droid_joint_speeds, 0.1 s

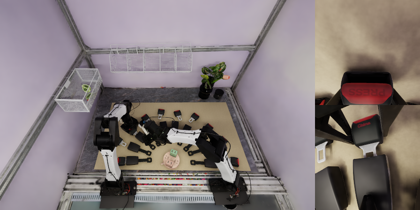R joints 57 124 85 -10 -8 22, 280 174 43, 24 62 -74, 66 -67 -34, 0. L joints -3 118 85 -64 10 -54, 347 252 27, -14 -16 -98, 77 -64 -1, 49. Camera -111 69 912, 61 0 -79, -3 -100 -2

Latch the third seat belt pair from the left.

[0.00, 0.00, 0.00, -0.02, 0.00, 0.00, 1.00, -0.04, 0.03, -0.01, -0.16, 0.16, -0.01, 0.64]
